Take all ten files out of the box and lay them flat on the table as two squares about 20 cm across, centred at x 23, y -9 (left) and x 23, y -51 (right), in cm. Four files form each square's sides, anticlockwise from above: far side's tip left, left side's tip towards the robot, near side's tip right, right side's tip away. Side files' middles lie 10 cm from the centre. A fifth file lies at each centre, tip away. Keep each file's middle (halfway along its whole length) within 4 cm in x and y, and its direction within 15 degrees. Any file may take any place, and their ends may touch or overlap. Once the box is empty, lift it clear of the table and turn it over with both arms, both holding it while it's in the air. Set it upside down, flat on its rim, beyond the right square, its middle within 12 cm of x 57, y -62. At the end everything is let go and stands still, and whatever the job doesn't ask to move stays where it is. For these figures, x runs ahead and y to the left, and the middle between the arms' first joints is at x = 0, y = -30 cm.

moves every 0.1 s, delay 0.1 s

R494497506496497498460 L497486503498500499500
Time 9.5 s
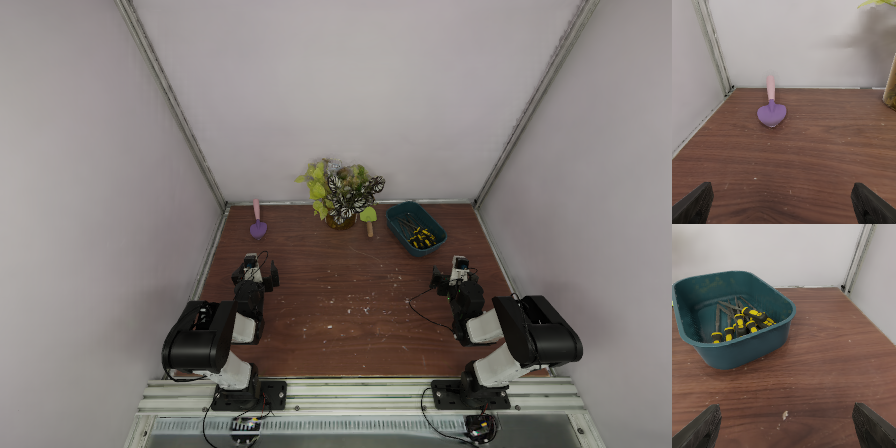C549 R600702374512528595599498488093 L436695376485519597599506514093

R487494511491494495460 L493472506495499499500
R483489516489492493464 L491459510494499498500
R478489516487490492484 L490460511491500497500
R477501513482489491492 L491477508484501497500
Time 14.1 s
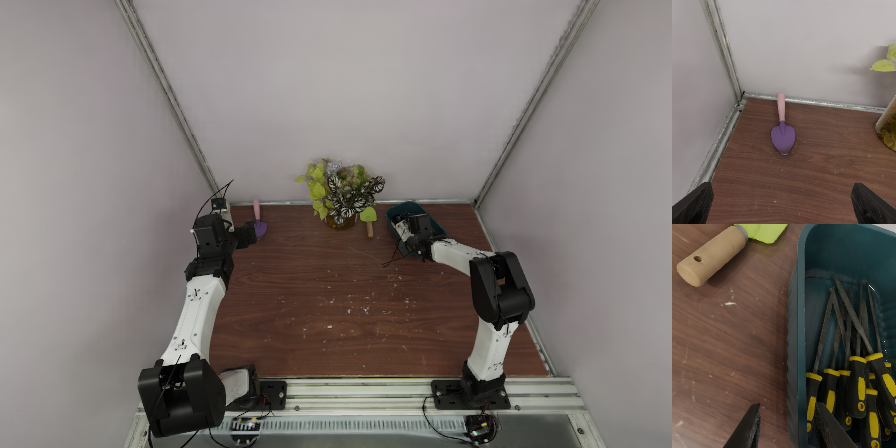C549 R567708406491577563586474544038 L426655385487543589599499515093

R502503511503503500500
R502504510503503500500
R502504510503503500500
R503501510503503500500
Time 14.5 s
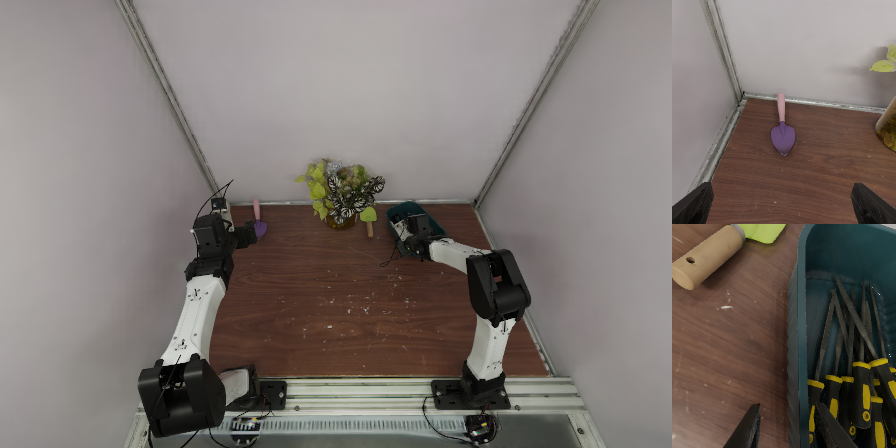C549 R567710408491577563586474543038 L426655386487543589599499515093

R503499509503503500500
R503497507503503500500
R504497505503503500500
R504497504503503500500
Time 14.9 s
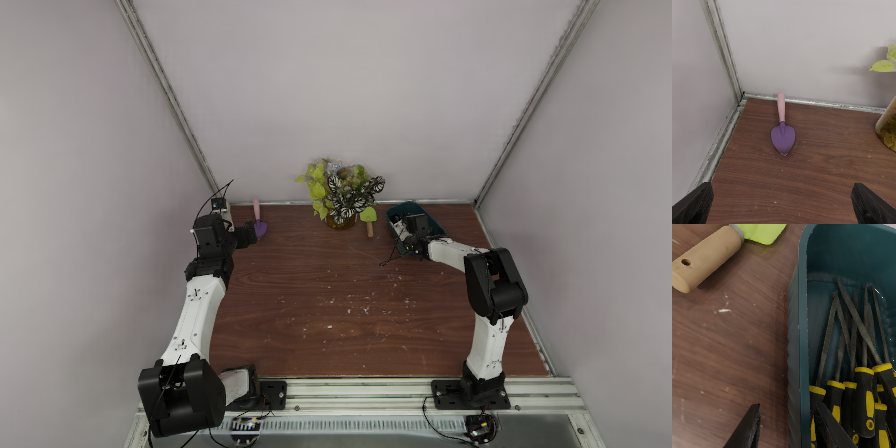C549 R566711409491577564586474543038 L426655386487543589599499515093

R504498504502503500500
R504499503502503500500
R503500502
R503500501
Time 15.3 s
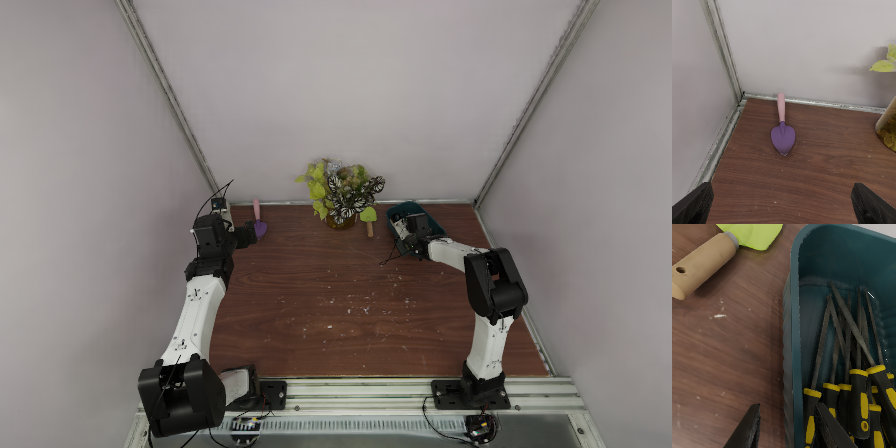C549 R567710410492575565587473541038 L426655386487543589599499515093

R502502499
R501503498
R501503498
R501503498
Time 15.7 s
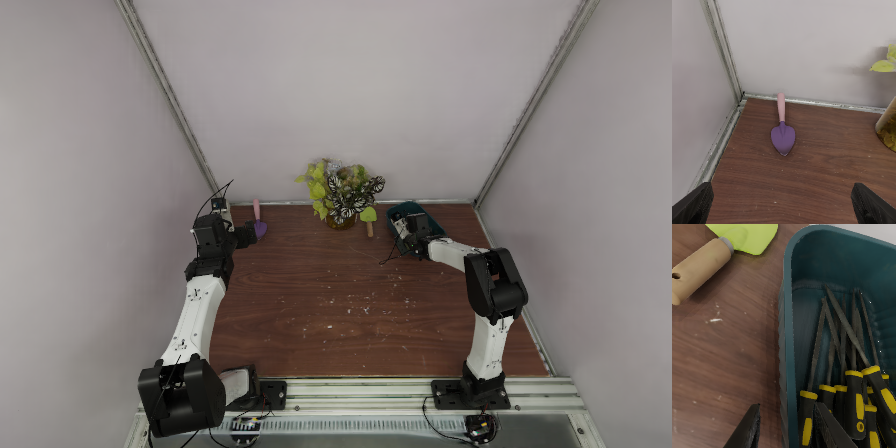C549 R567710411493575566588473540038 L426655386487543589599499515093

R501503498
R501503498
R501503498
R501503498
R501503498
R500502499
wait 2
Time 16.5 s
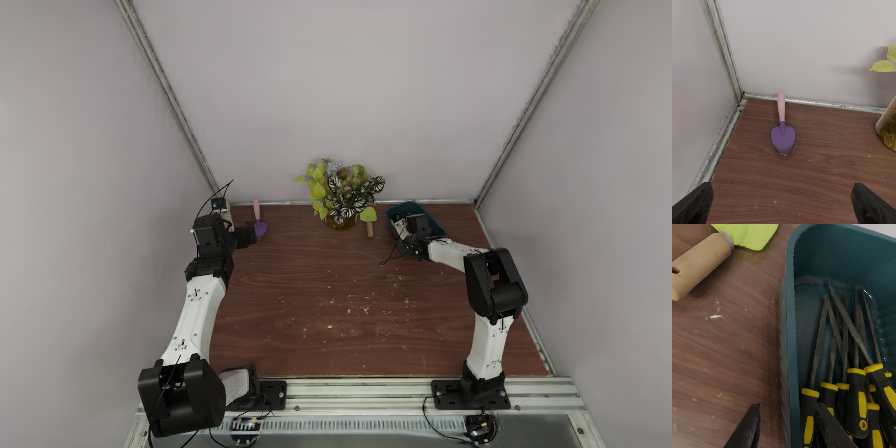C549 R567710410493575566588473540038 L426655386487543589599499515093

hold
hold
R499499500500499500468
R499499500500499500468
R500499500500500500485
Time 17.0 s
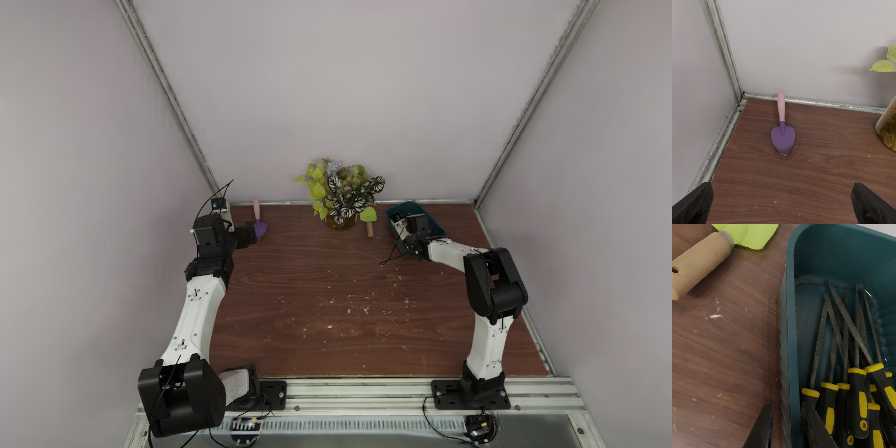C549 R567710411493575566588473540014 L426655386487543589599499515093

hold
hold
hold
R500500499499500500506
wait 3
R504500490499494500500
R508500482499489500500
R510500473499483500500
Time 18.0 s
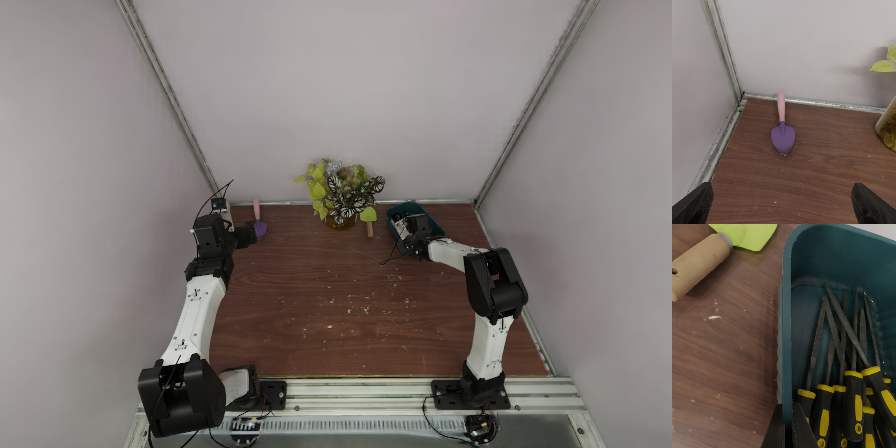C549 R567710410492575566587473541006 L426655386487543589599499515093

R514501469499481499500
R515501469499480499500
R514500470500479499500
R512500470500478499500
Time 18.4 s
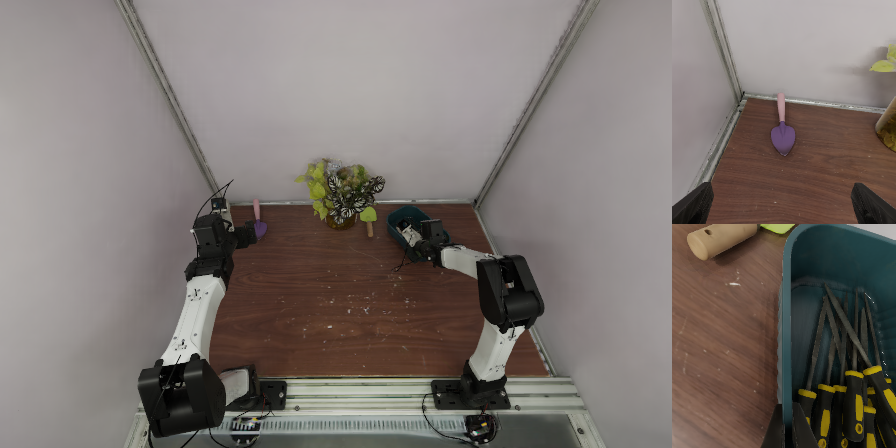C549 R572710403481575563579474555006 L426655386487543589599499515093

R511500469500477499500
R510500469500477499500
R510500469500476499500
R510500469499476499500
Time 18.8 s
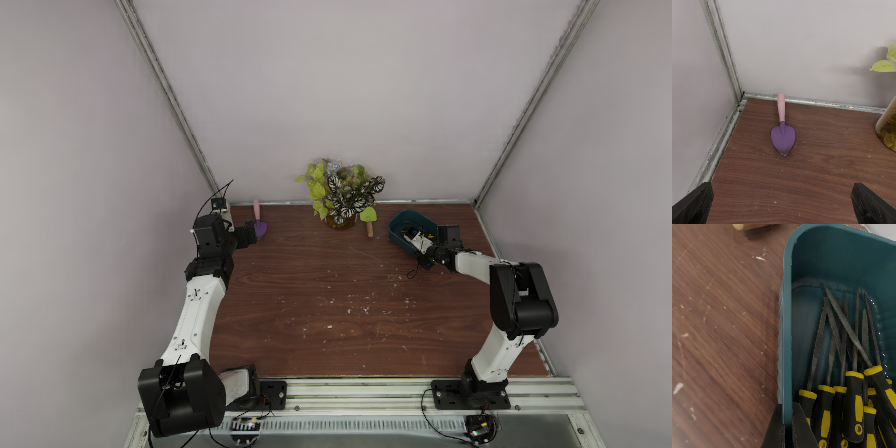C549 R577710397470575560569474567006 L426655386487543589599499515093

R510500469499476499500
R510500468500476499500
R510500468500476499500
R510500468500476500500
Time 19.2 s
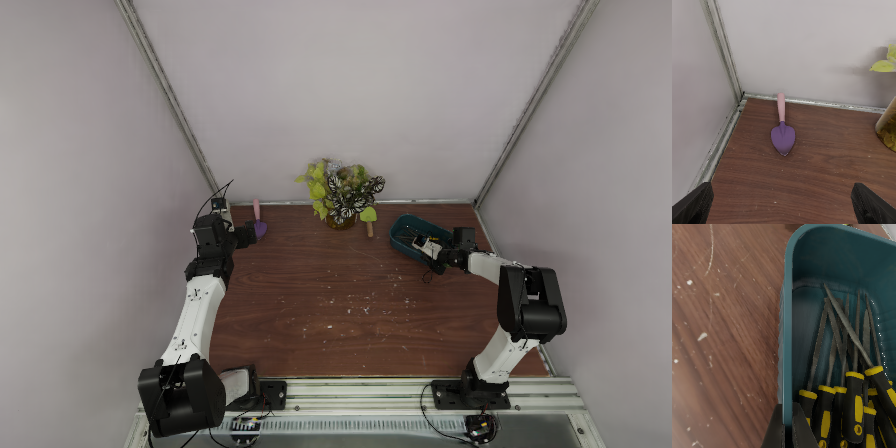C549 R582710390458575551553474581006 L426655386487543589599499515093

R509500470499477500500
R505499477499482499500
R504499479499483500500
R502500482500483500500
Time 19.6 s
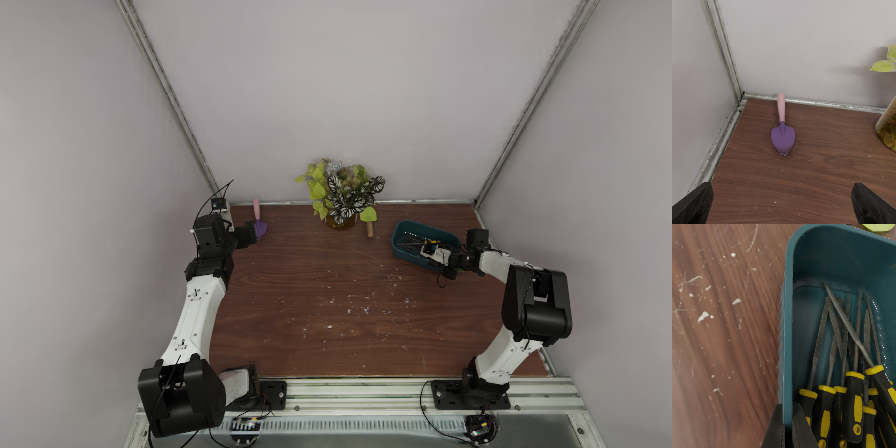C549 R587710384450575543538474589005 L426655386487543589599499515093

R503499483500484501500
R501499487500488502500
R501499488501489502500
R501499489501489502500
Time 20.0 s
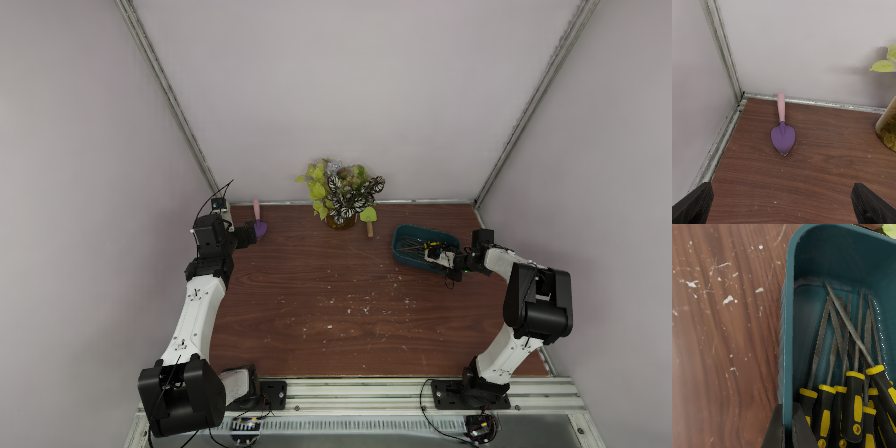C549 R589710380446576537527474593005 L426655386487543589599499515093

R502499490501488502500
R503499490500488502500
R502499490500490502500
R501499492500493502500
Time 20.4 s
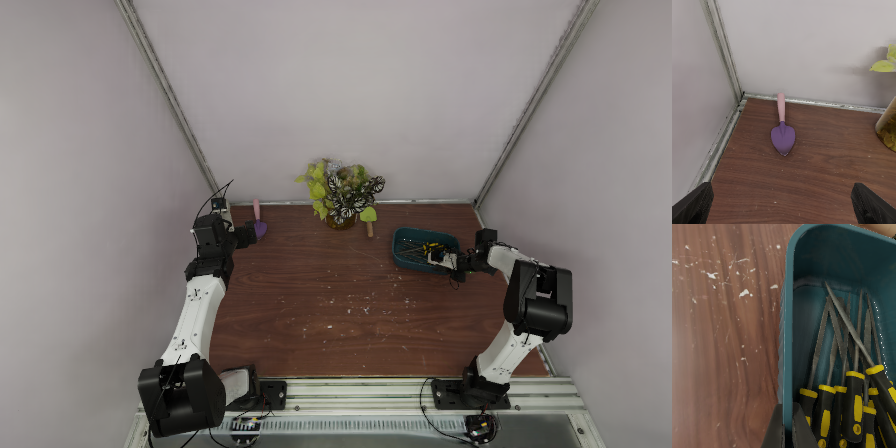C549 R590710378443576532519474595005 L426655386487543589599499515093

R499499493501495502500
R498499495500496502500
R498499496500497502500
R498499497
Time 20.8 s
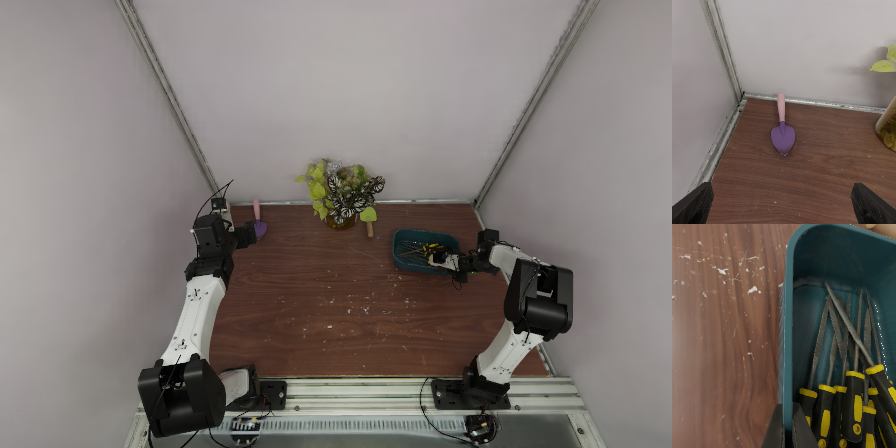C549 R591710377442576530515474595005 L426655386487543589599499515093

R498499497
R498499498
R498499498
R498499499
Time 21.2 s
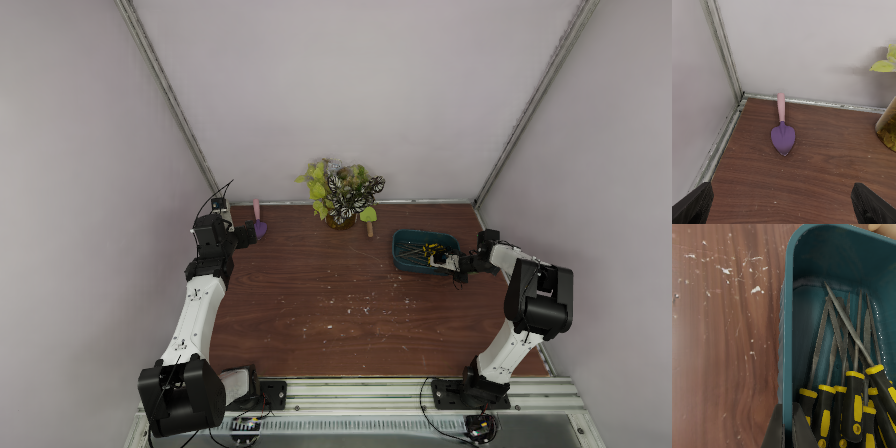C549 R591710377441575529514474595005 L426655386487543589599499515093

R498499499
R498499499
R498499499
R498499500
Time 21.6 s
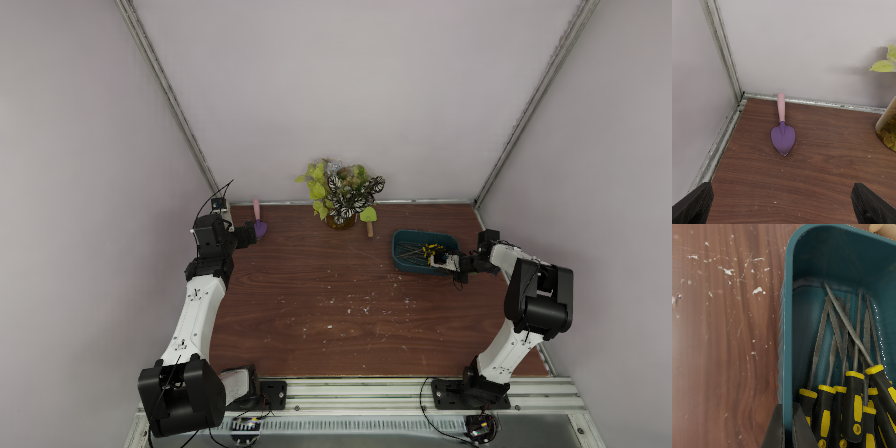C549 R591710377441575529513474596005 L426655386487543589599499515093

hold
hold
hold
R499499500500500500533
R499499500500500500533
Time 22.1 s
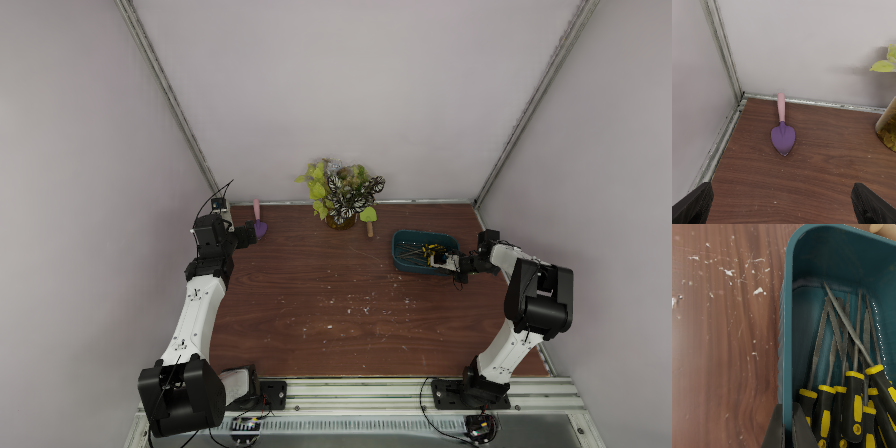C549 R591710376440575529514474596012 L426655386487543589599499515093

R500500500500500500519
hold
R502501501
R502501500
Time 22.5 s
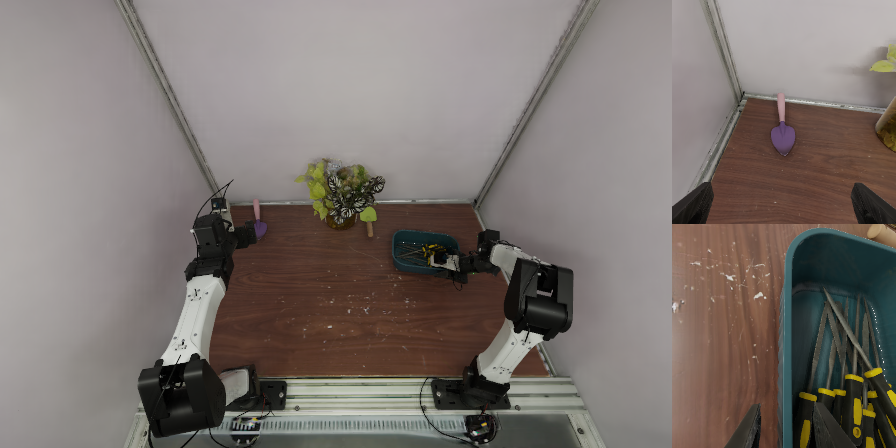C549 R590710376439574529514474596037 L426655386487543589599499515093

R511490496499503496500
R520480492498505494500
R525473500497504486500
R527467510496500478500
R518475523495495473500
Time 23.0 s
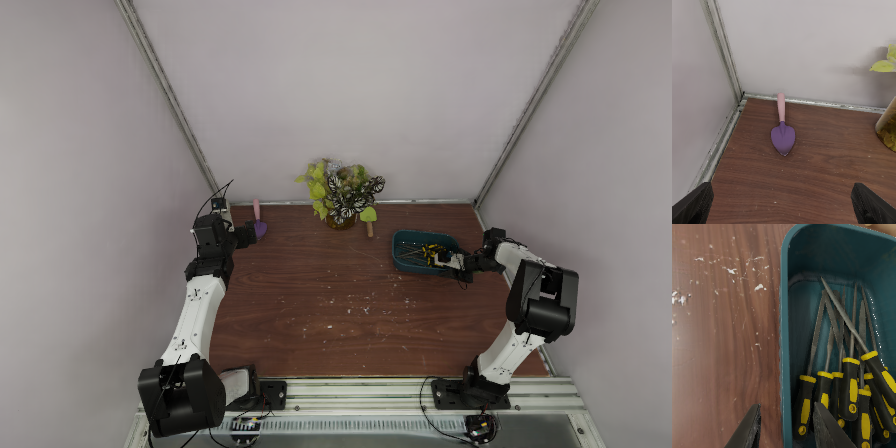C549 R595706376444578528516477596037 L426655386487543589599499515093

R509489527492491472500
R502507527489489472500
R503517525487489471500
R507513523489491472500
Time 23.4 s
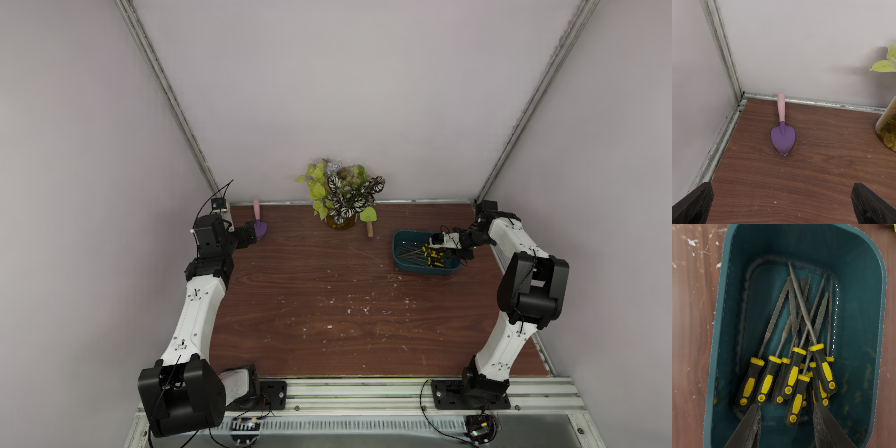C549 R596698388459588525503474597037 L426655386487543589599499515093

R509507522492492473500
R510504517494494476500
R510504506494496482500
R509505503495496485500
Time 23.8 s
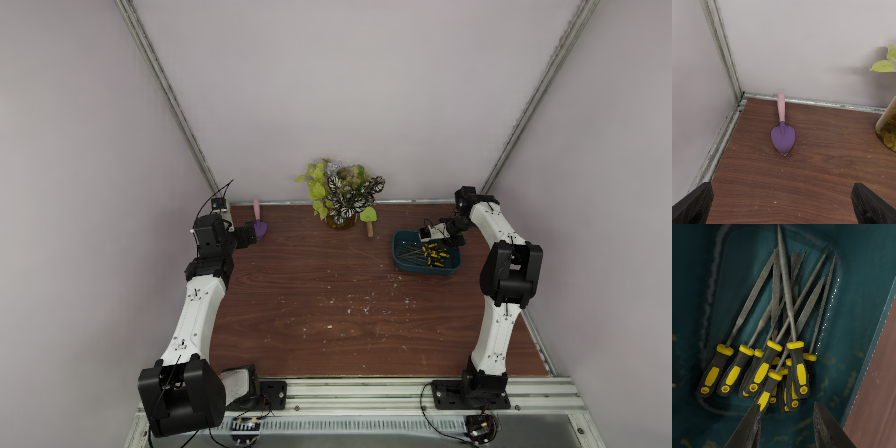C549 R595701399480597515488482598037 L426655386487543589599499515093

R509504504495497486500
R507503508497496487500
R504503508497496488500
R504503505497497489500
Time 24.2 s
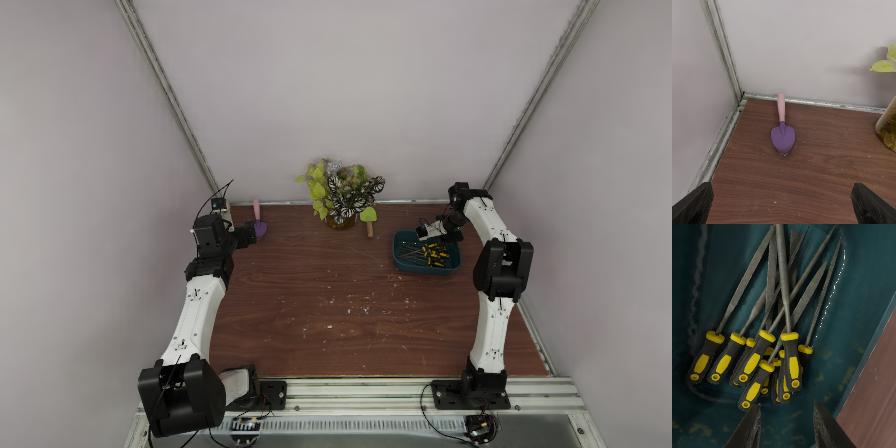C549 R596701402489599512484486598037 L426655386487543589599499515093

R504502506498497489500
R505502506498497489500
R504502506498497490500
R504502503498498492500
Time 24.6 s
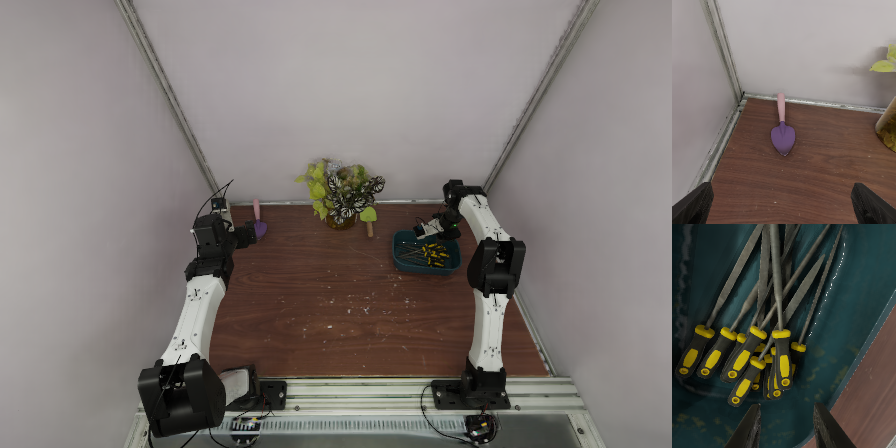C549 R596701404494599511481488598037 L426655386487543589599499515093

R505503499498498493500
R505502497498499494500
R504502499499499495500
R503501499499499495500
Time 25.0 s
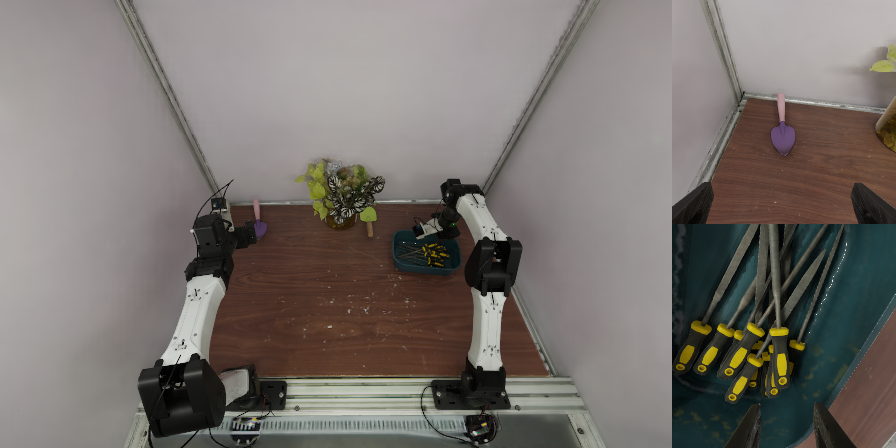C549 R596702405497599510480490597037 L426655386487543589599499515093

R503501500499499496500
R502501500499499496500
R502501500
hold
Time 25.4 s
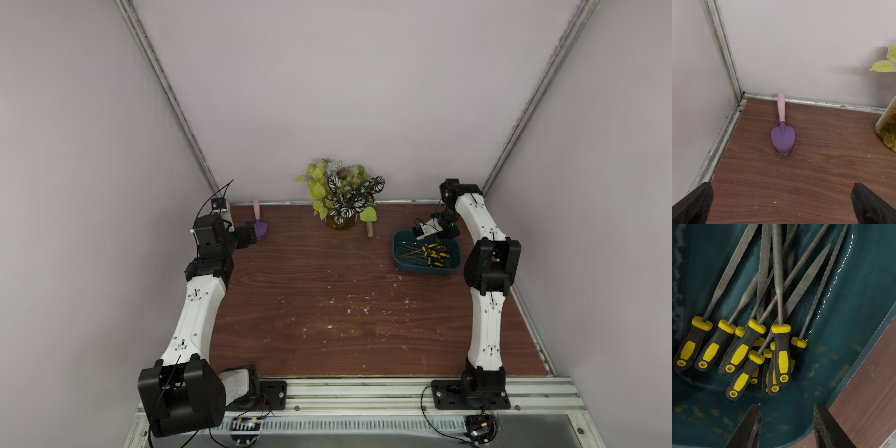C549 R597702405500600509479491597037 L426655386487543589599499515093

hold
hold
hold
hold
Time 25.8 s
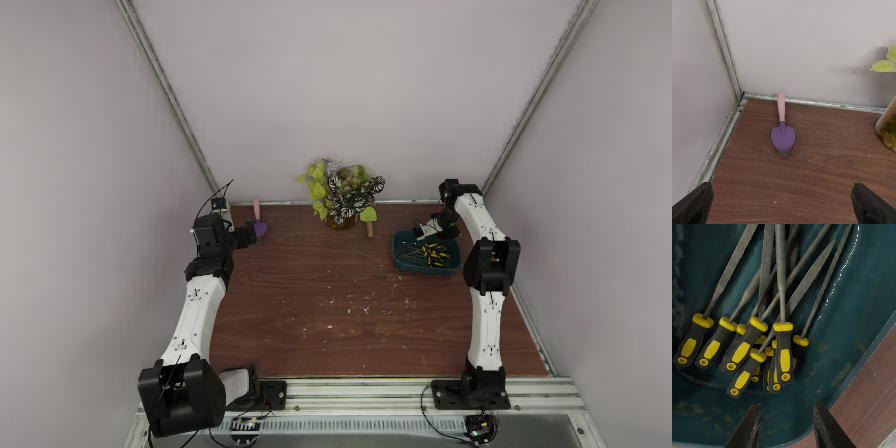C549 R597702405502600509479492597037 L426655386487543589599499515093

R495507502498499501490
R490513503495499501490
R489520503495499501494
R490523499495499501500
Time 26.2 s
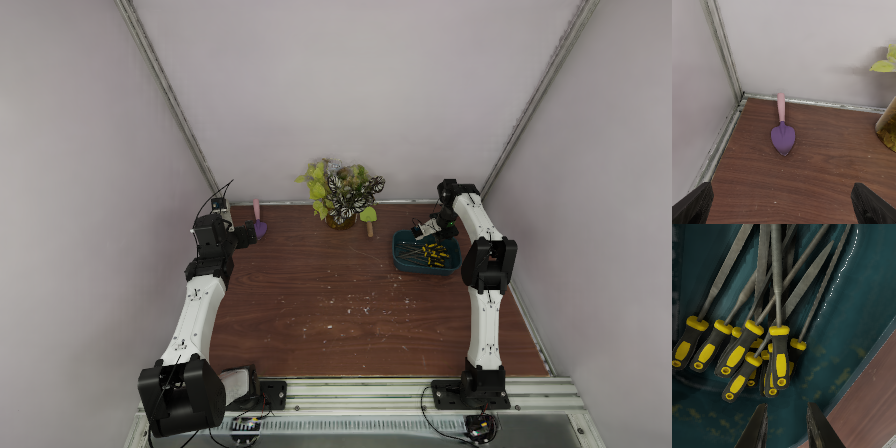C549 R596704407502600507478493597028 L426655386487543589599499515093

R494516496497500501500
R498514497497501501500
R499514499
R499515499498501501500
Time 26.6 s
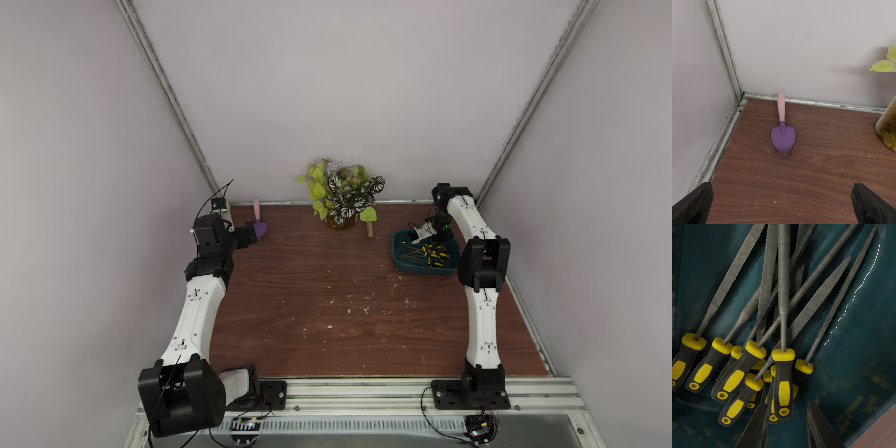C549 R594709406502600503476498597028 L426655386487543589599499515093

R499514499
R499514499498501501500
R499514499497501501500
R499515499497502501500
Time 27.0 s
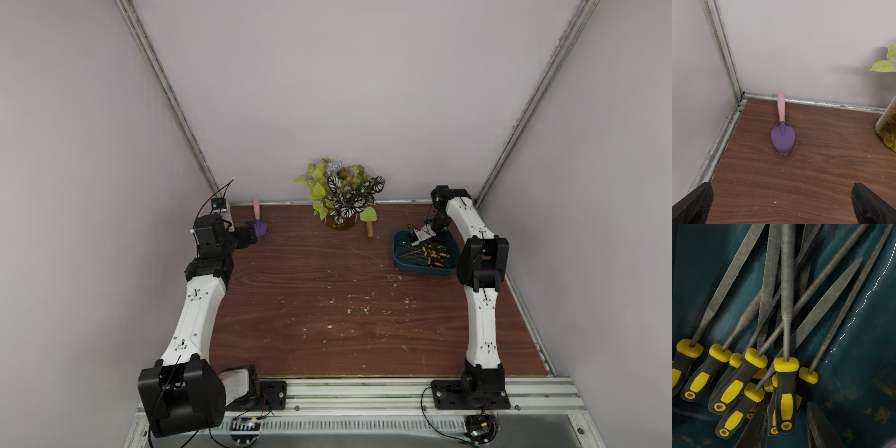C549 R594711405502600502476499597028 L426655386487543589599499515093

R499512499
R499505500
hold
hold
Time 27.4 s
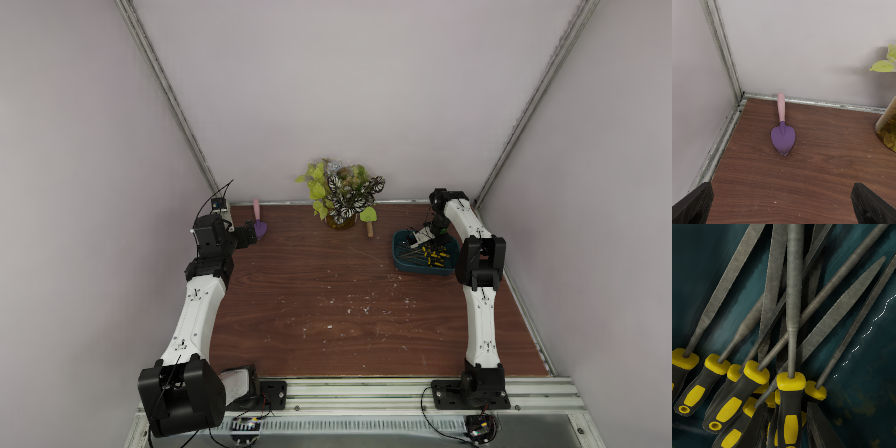C549 R594715405502600498476502597028 L426655386487543589599499515093

hold
R499501501500501501472
R499501500500501501472
R499501500500501501487
R499501500500501501487
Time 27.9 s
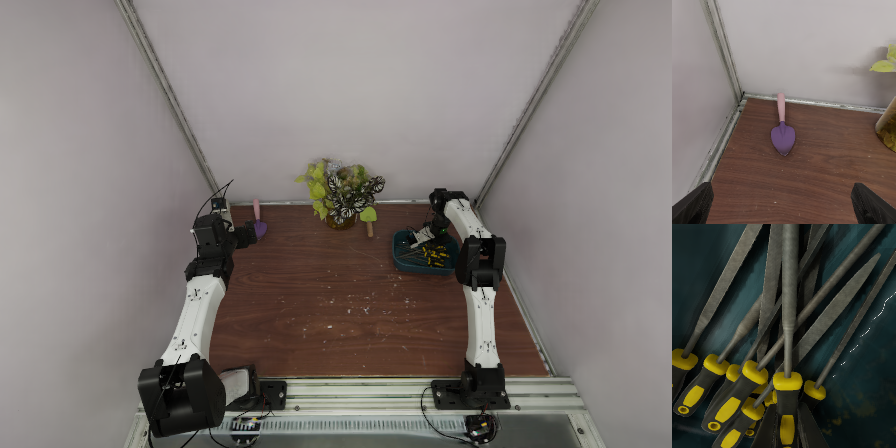C549 R594715405502600499477502597014 L426655386487543589599499515093

R499501500500500501487
hold
hold
hold
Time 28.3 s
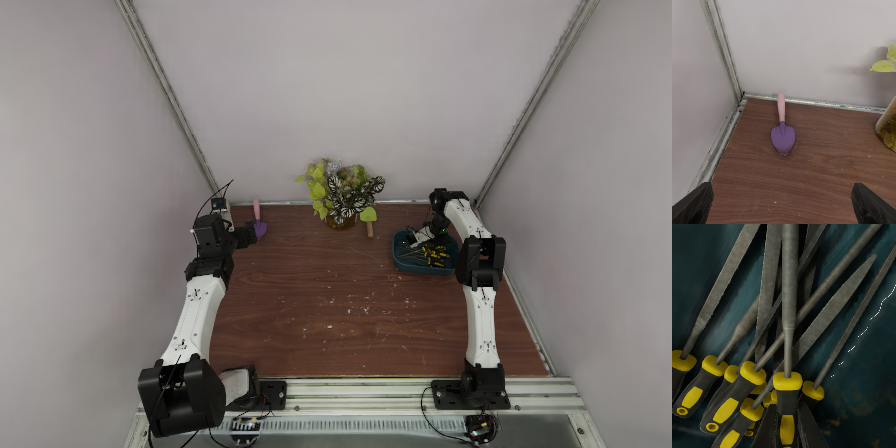C549 R594715405501600499477501597014 L426655386487543589599499515093

hold
R500478499502500507490
R500454500504499515490
R496437499509501513490
R495427499514503508490
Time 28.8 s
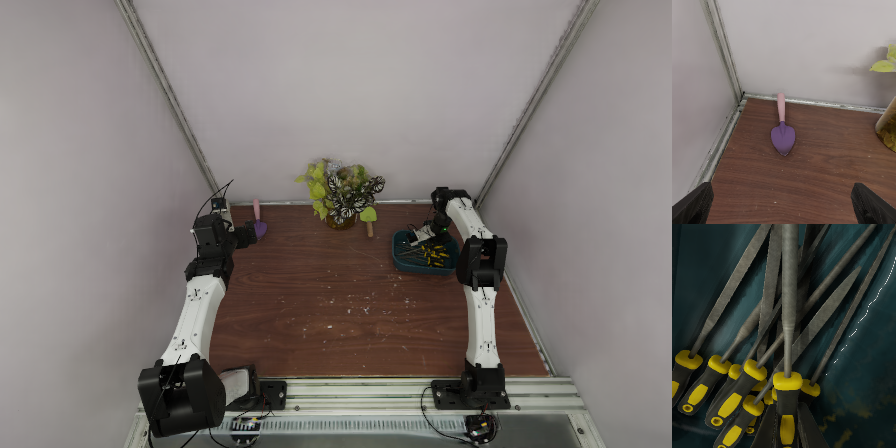C549 R593713405497600499477500597014 L426655386487543589599499515093

R483440489510503503490
R471447488508503501490
R460463488505502500490
R456478485
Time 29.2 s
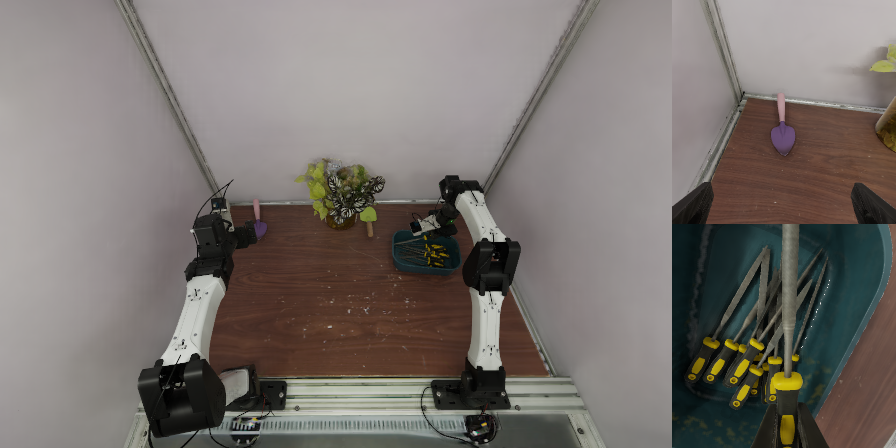C549 R591698405491599509481489598014 L426655386487543589599499515093

R458487483500502499490
R462486486501503498490
R464482490503503497490
R464481490504503497490
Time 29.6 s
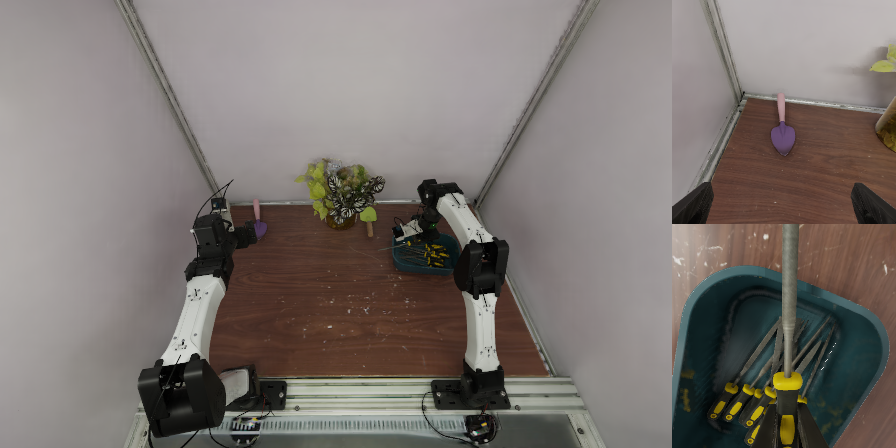C549 R574698398490599504479494598014 L426655386487543589599499515093

R465482489505503497490
R465483488505503497490
R465482490507503497490
R464481493509503498490
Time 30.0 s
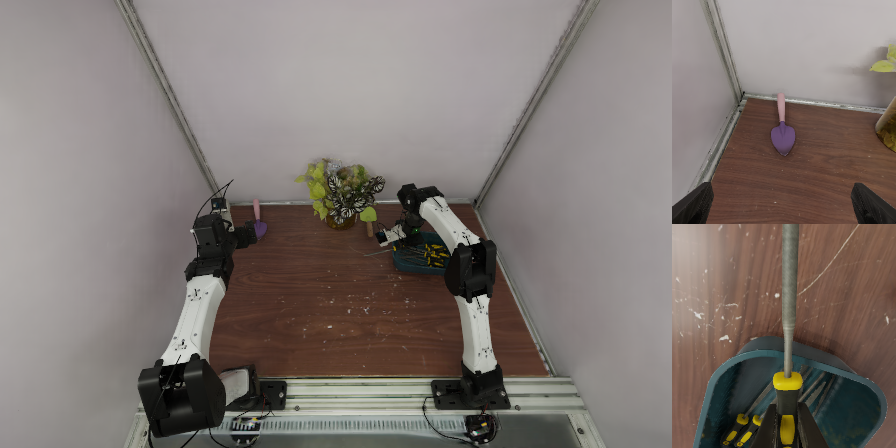C549 R560700393493600501479497598014 L426655386487543589599499515093

R464481493509503498490
R464481494510503499490
R464481494510503500490
R464482493510503500490
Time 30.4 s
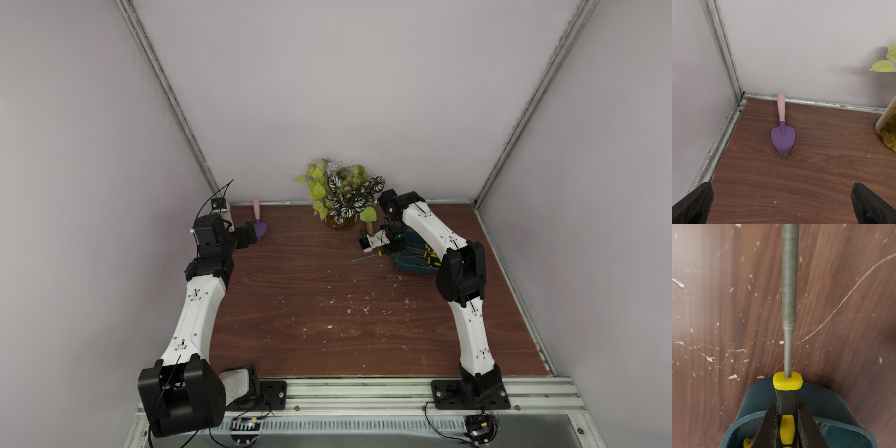C549 R549700389494600503478496598014 L426655386487543589599499515093

R463481494510503500490
R463481495511503501490
R462482495510504501490
R462484496510504502490
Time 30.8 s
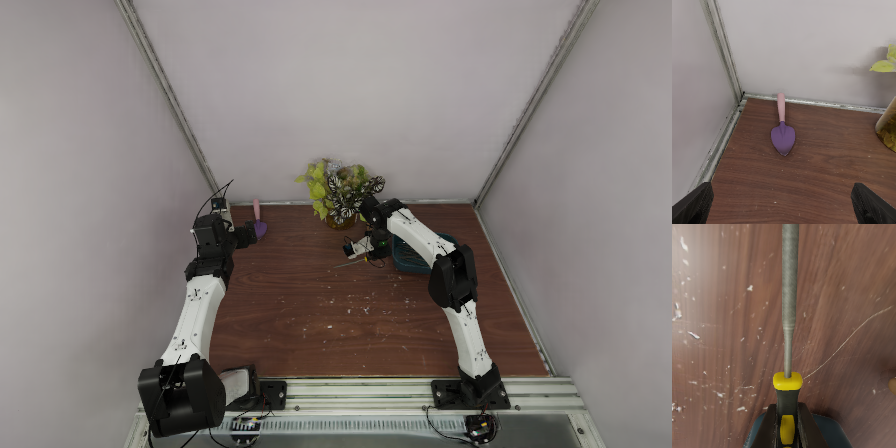C549 R534701384495600506478493597014 L426655386487543589599499515093

R462485497510504502490
R460486499510504502490
R459488500510505502490
R458493499508505502490
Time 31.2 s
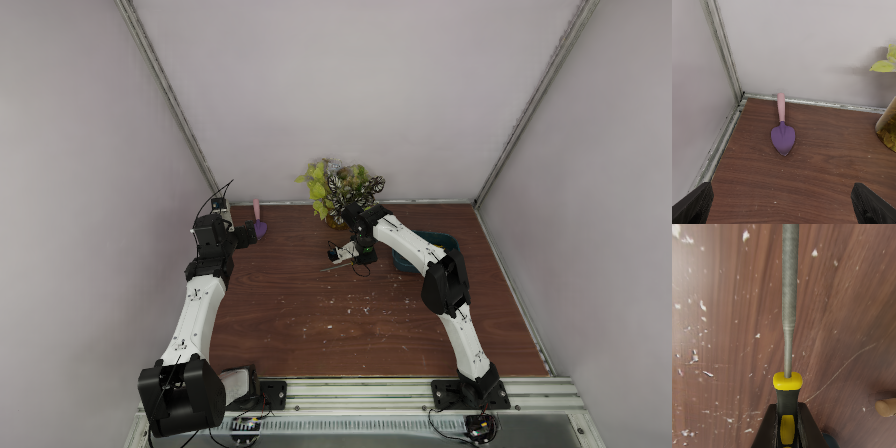C549 R523700380494599510479489597014 L426655386487543589599499515093

R459498497507505502490
R460499496507505502490
R461497495507505502490
R459495496508506504490
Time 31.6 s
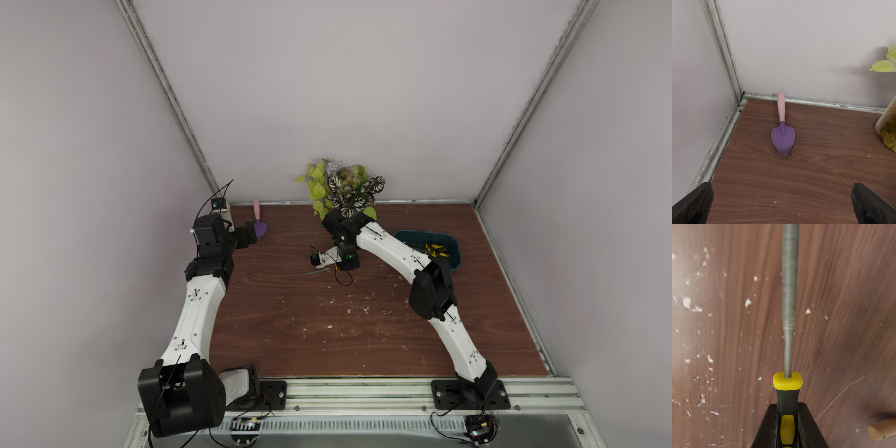C549 R508701375492599514481484597014 L426655386487543589599499515093

R459495496509506506490
R459495496510506507490
R458496497510507508490
R455498499510507509490
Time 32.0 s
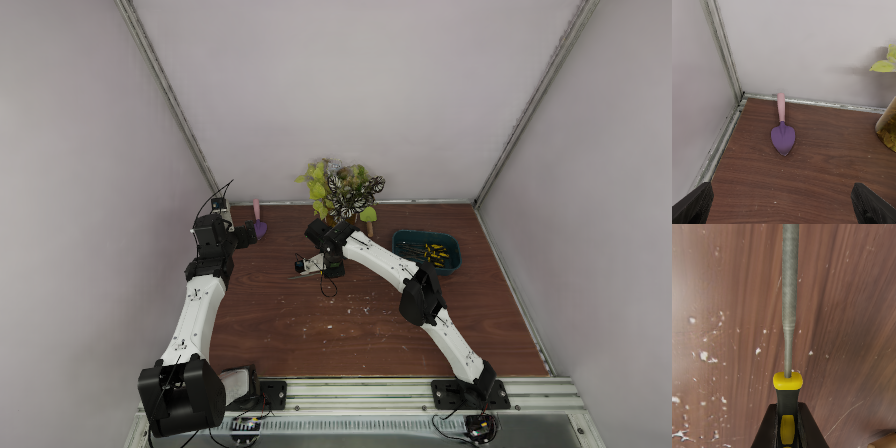C549 R496702370489598518484480597014 L426655386487543589599499515093

R457505500509508508490
R459509501508508508490
R469515503507509506490
R478516506506509505490
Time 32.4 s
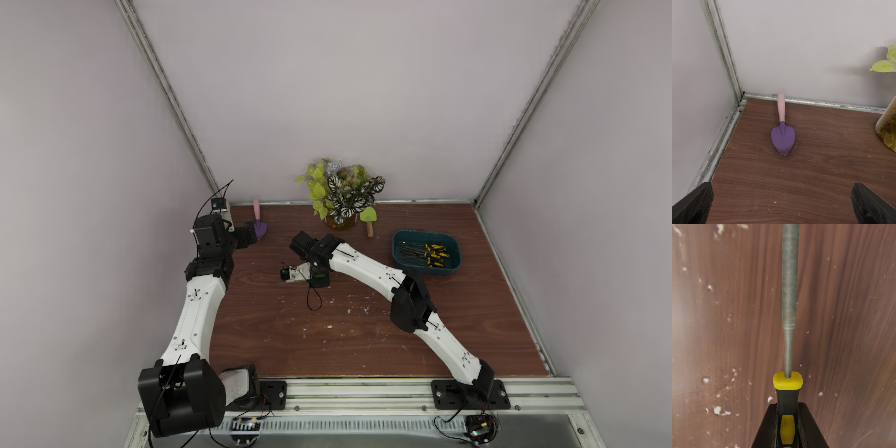C549 R485707366485597521488477597014 L426655386487543589599499515093

R484514508506509504490
R490508510506507504490
R493509509505505502490
R494508508504504501490
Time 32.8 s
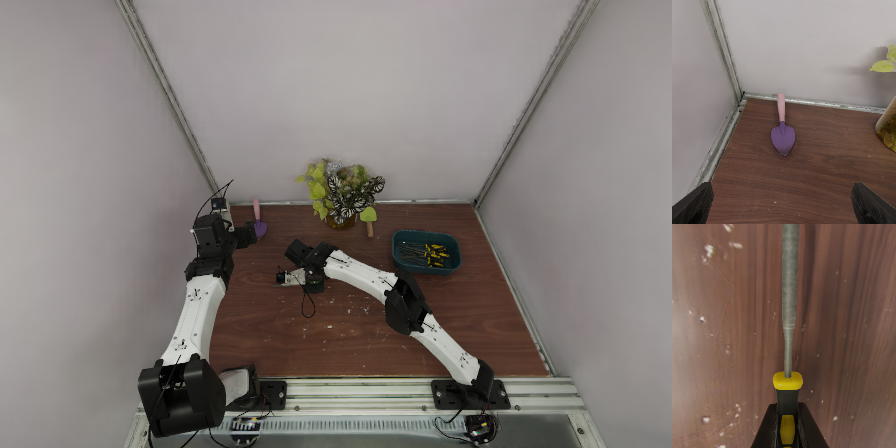C549 R481714365485596523495476597014 L426655386487543589599499515093

R493506508505503501490
R494505508504502501490
R494504507505502501490
R494504507504502500490
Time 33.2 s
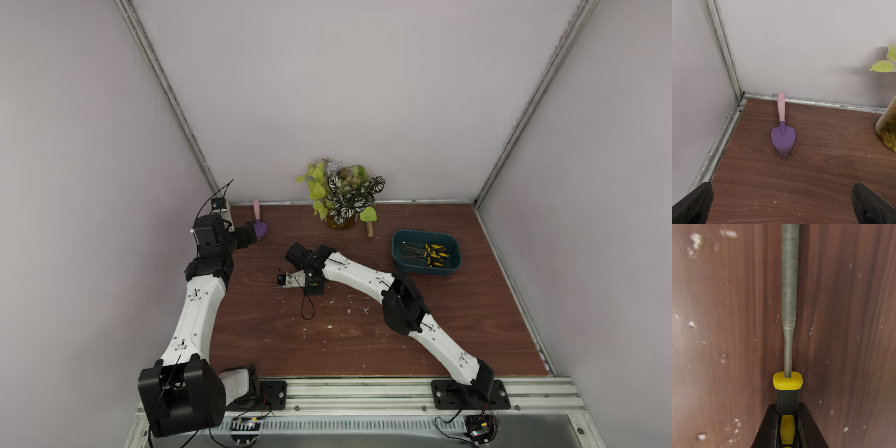C549 R481717365486596522497477597014 L426655386487543589599499515093

R495506506504502500490
R495505506504501500490
R495499506504501501490
R494496506505501501490
